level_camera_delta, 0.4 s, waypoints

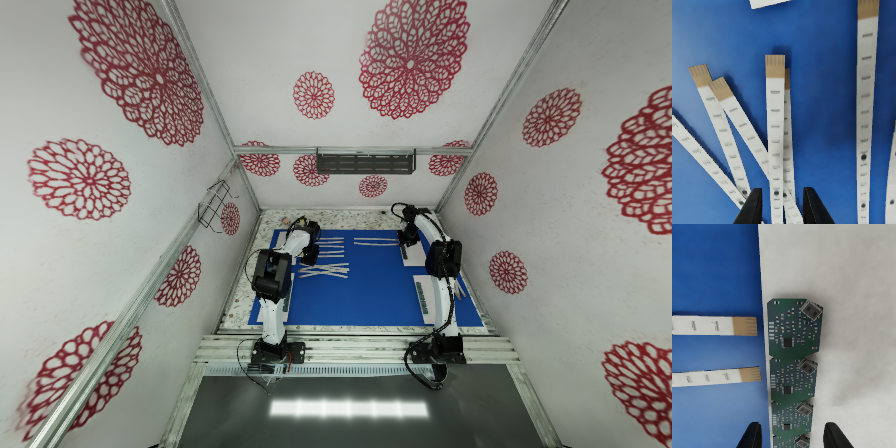R 368 847 577, 1 100 0, 100 -1 -4, 34. L -119 836 467, 4 100 3, 21 -3 98, 23. Camera 881, 0 76 65, 100 0 0

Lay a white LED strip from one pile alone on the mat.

R570463429500500500489 L491526499497501504501
